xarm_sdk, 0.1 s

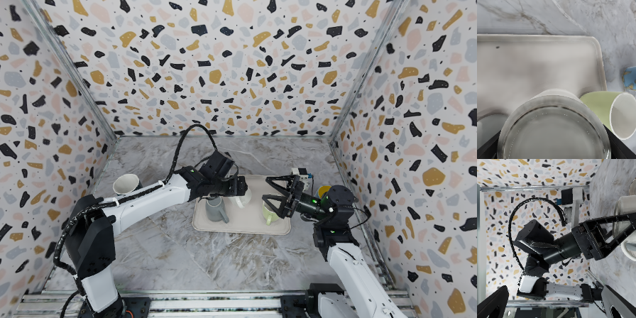R 262 -155 269, 43 90 0, -1 0 -100, 93. L 351 -59 138, 40 -46 -79, -20 -89 42, 82. Camera -59 -55 792, 64 -2 -77, -1 -100 2
right.set_servo_cartesian([262.2, -154.8, 269.4, -90.2, 0.7, -25.5])
right.set_gripper_position(839)
left.set_servo_cartesian([350.6, -59.5, 137.6, 152.0, -26.7, 0.9])
left.set_gripper_position(738)

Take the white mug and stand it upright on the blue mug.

right.set_servo_cartesian([262.2, -154.8, 269.2, -90.2, 0.7, -25.5])
right.set_gripper_position(850)
left.set_servo_cartesian([343.4, -62.3, 189.1, 133.3, -25.9, 12.7])
left.set_gripper_position(370)
